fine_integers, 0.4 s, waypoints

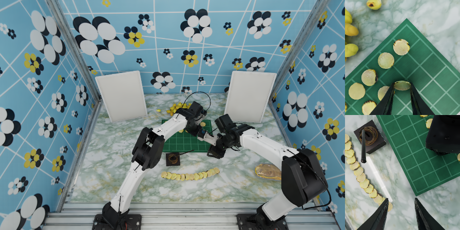R 301 -120 81, 16 35 -92, 89 -46 -2, 51. L 458 -58 22, 29 -31 -91, -71 -70 1, 31. Camera -114 62 882, 62 1 -78, 0 -100 -1
30068,-11960,8053,-24662,-14918,-4740,5066,45780,-5811,2200,26796,-11213,5868,3072

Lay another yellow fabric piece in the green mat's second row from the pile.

29868,-12282,8255,-24793,-14919,-4833,5156,46583,-6312,2990,26604,-11141,6387,2418
